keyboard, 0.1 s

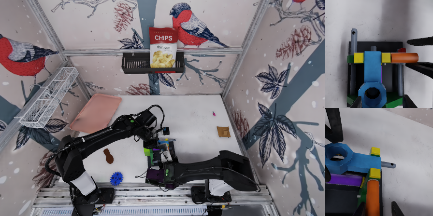R 30 751 307, 5 47 88, 95 -29 9, 26. L -35 723 353, 49 87 0, 9 -5 -99, 46. Camera 881, -1 77 64, 100 1 0

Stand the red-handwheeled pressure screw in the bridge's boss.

R> d1 r3 s5 k1 L> a11 r10 w18 i3 e1 j4
